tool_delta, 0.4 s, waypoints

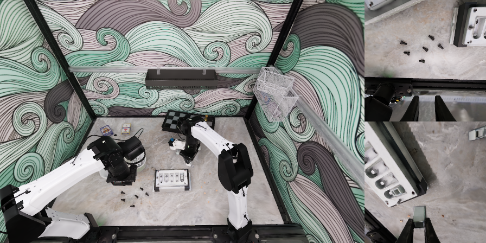R 37 725 425, -9 99 -14, 46 17 87, 14. L -218 654 278, 0 100 1, 100 0 4, 21. Camera 854, 1 72 69, 100 -1 0

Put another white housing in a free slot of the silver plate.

R554437498507510567486 L500500500500500500499
